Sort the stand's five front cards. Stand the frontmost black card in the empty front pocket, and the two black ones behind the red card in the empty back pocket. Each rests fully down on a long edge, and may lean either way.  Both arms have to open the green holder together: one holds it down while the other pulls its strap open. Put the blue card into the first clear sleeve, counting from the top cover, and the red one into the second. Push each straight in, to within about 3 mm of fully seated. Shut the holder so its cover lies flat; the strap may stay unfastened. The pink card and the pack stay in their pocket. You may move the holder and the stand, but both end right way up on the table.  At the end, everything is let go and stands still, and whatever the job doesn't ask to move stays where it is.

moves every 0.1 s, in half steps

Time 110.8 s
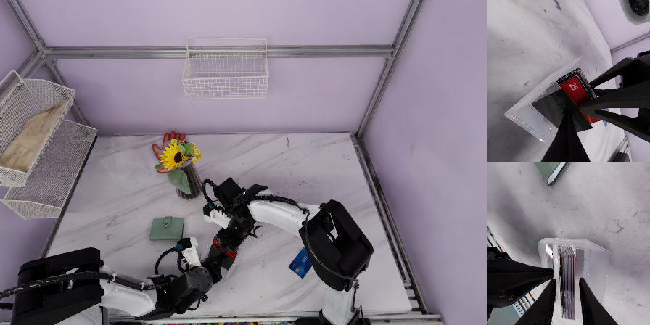C551 R483708334462592489555532577029 L479711327545552573568427511000

L498508490497504503500
L498508490497504503500
L498508490497504503500
L498508490497504503500
L498508490497504503500
R502504502 L498508490497504503500
R505506503 L498508490497504503500
R506508507 L498508490497504503500
R508510509 L498508490497504503500
R508510510 L498508490497504503500
R509508512 L498508490497504503500
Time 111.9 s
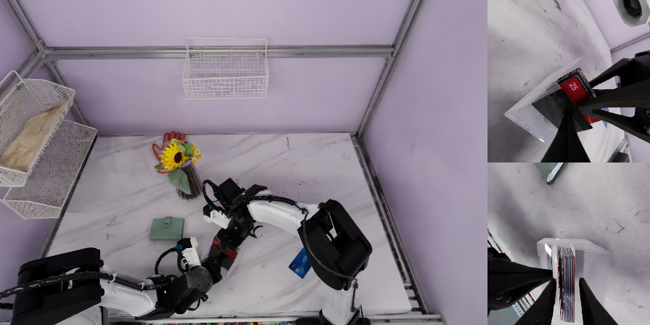C551 R483709334463592488555532577029 L479711327545552573568427511000

R508506510 L498508490497504503500
R508504510 L498508490497504503500
R506504509 L498508490497504503500
R506504509 L498508490497504503500
R506504509 L498508490497504503500
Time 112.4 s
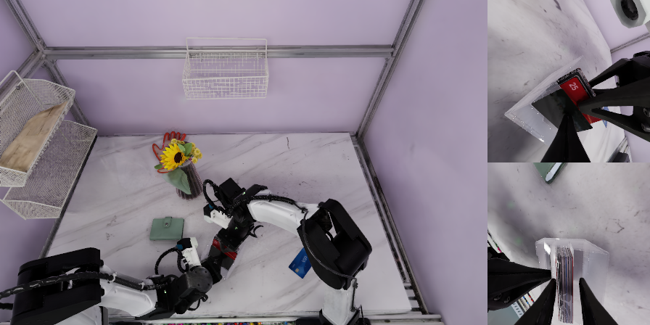C551 R483710335463592488555532577029 L479711327545552573568427511000

R506504509 L498508490497504503500
R506504509 L498508490497504503500
R506504509 L498508490497504503500
R506502509 L498508490497504503500
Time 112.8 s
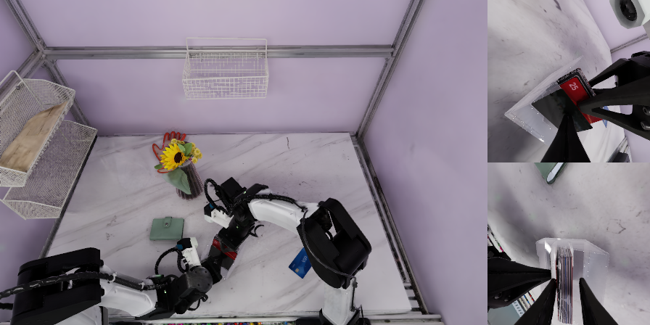C551 R483710335461591486554534577030 L479711327545552573568427511000

R506502507 L498508490497504503500
R506502507 L498508490497504503500
R504502507 L498508490497504503500
R504502507 L498508490497504503500
R503502505 L498508490497504503500
R503502505 L498508490497504503500
R503502505 L498508490497504503500
R503502505 L498508490497504503500
R503502505 L498508490497504503500
R503502505 L498508490497504503500
R503502505 L498508490497504503500
R503500503 L498508490497504503500
L498508490497504503500
R503494505 L498508490497504503500
R506488507 L498508490497504503500
R506484509 L498508490497504503500
